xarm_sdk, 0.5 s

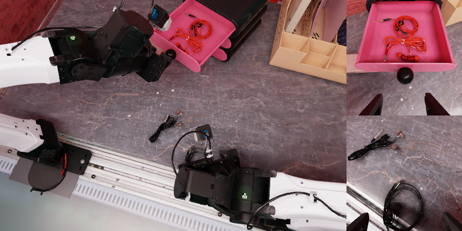R 79 -98 70, 52 30 -80, 53 -85 2, 89. L 274 73 188, 69 -31 -65, -42 -91 0, 52. Camera -89 -65 704, 39 11 -92, 27 -96 0
right.set_servo_cartesian([79.0, -98.3, 69.7, 178.3, -37.1, 32.8])
right.set_gripper_position(845)
left.set_servo_cartesian([273.7, 72.6, 188.0, -179.7, -49.1, -24.9])
left.set_gripper_position(489)

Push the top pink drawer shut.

right.set_servo_cartesian([78.7, -96.5, 71.1, 178.7, -37.0, 32.5])
right.set_gripper_position(850)
left.set_servo_cartesian([297.0, 58.0, 160.1, -179.7, -50.4, -25.9])
left.set_gripper_position(604)
